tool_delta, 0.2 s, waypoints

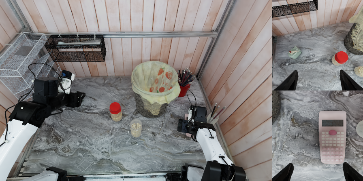R 293 799 387, 8 88 46, 98 1 -18, 91. L -287 551 440, 19 59 78, 97 1 -24, 75. Camera 885, 0 77 64, 100 1 0

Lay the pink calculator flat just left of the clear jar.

R506501494499502500499 L500500500500500500499
